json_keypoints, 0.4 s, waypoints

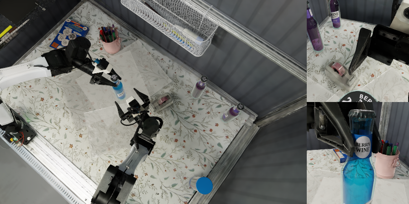R 409 -72 210, 25 97 1, 97 -26 3, 88. L 428 -5 250, 24 -90 -36, -97 -26 2, 30. Camera 244 -343 1120, 23 18 -96, 62 -78 0
{"right": {"points": [378.4, -187.9, 208.2, 356.8, -58.1, 208.2, 461.1, -85.7, 211.4]}, "left": {"points": [399.5, 103.7, 293.5, 403.8, -11.1, 250.9, 452.2, 2.0, 249.9]}}

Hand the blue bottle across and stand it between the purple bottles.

{"right": {"points": [378.4, -186.0, 198.2, 356.8, -56.0, 198.3, 461.9, -84.1, 196.0]}, "left": {"points": [399.5, 103.7, 293.5, 418.3, -7.2, 250.6, 437.6, -2.0, 250.2]}}
